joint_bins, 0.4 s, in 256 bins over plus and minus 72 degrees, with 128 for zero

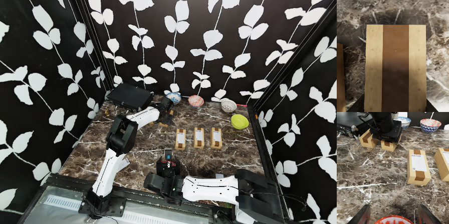R joints 80 100 55 -15 61 55, 209 19 111, 90 7 -43, 9 -100 2, 60. L joints -28 136 109 -36 -7 -11, 508 62 27, 45 -10 -89, -25 -97 -1, 62. Camera -61 19 797, 64 2 -77, 7 -100 3

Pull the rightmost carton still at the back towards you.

128 128 128 128 128 128 168 124 116 109 134 124 121 135
